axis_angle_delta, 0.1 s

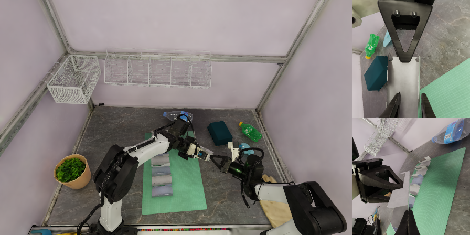R 327 -97 144, 50 85 -16, 47 -42 -77, 1. L 344 -30 146, 11 -75 -66, -77 35 -53, 26. Camera -95 85 881, 66 1 -75, 7 -100 6

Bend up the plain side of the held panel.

right position: 0.1 0.0 0.2; rotation: 0.58 0.78 -0.23 3.9; gripper: 0.0
left position: -0.7 0.4 -0.5; rotation: -0.53 -0.84 0.09 0.4; gripper: 2.5
